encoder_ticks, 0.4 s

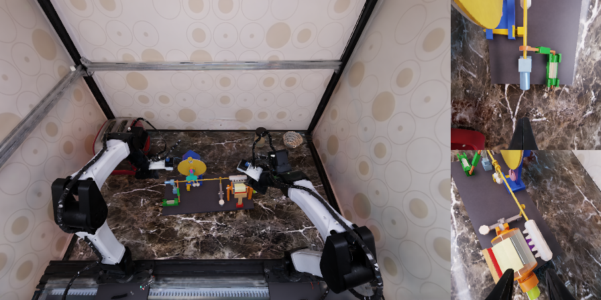R joints 14 73 52 -31 -25 -46, 305 -155 172, 42 56 -71, 89 -42 19, 34. L joints -6 102 86 -72 13 81, 332 235 153, 2 -24 -97, -100 -7 0, 0. Camera -127 -56 885, 64 -1 -77, -1 -100 0
2203,2882,2640,1695,1760,1521,34,1976,3206,3032,1228,2200,2966,0

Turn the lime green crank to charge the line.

2017,3138,2868,1319,1694,996,36,1976,3206,3032,1228,2200,2966,0
